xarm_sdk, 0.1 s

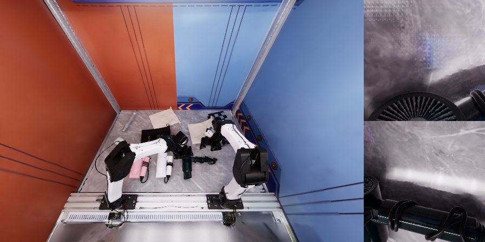R 283 -227 105, -9 34 -93, 1 -94 -35, 80. L 259 -94 44, -1 -50 -86, 0 -86 50, 84. Camera -54 -64 793, 65 0 -76, 0 -100 -1
right.set_servo_cartesian([283.3, -226.9, 104.7, -159.7, 4.6, 2.1])
right.set_gripper_position(724)
left.set_servo_cartesian([258.7, -93.8, 43.7, 149.7, 0.5, -0.1])
left.set_gripper_position(762)

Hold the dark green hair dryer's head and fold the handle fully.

right.set_gripper_position(725)
left.set_servo_cartesian([258.4, -92.4, 35.6, 150.5, 0.5, 0.9])
left.set_gripper_position(771)
